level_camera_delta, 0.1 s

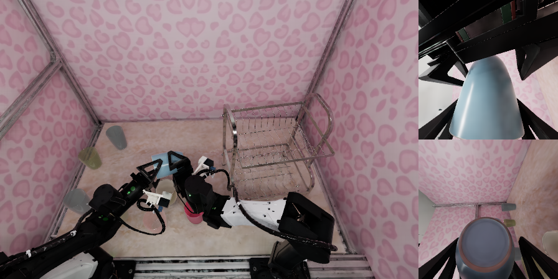R -137 618 416, -54 4 84, 1 100 -5, 94. L -181 611 399, 66 -14 74, -13 95 30, 83. Camera 875, -2 76 64, 100 2 0

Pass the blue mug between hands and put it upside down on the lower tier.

R495490502501500505500 L500498499501501500459
